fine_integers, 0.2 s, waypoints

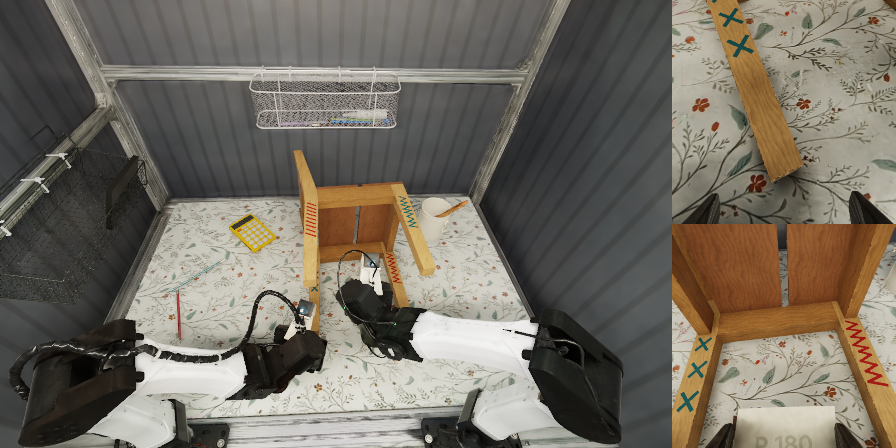R 299 -93 147, 89 1 -46, -1 -100 -4, 54. L 209 42 57, 71 -27 -64, -35 -94 1, 73. Camera -121 -5 805, 68 -3 -73, -2 -100 2
29888,-9344,14676,-26568,400,-16204,5448,20871,4219,5709,26687,-4728,12404,7252

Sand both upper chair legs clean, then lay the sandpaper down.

30651,-9050,16981,-26878,-459,-15814,4994,21621,3785,5639,27294,-3433,12787,7942
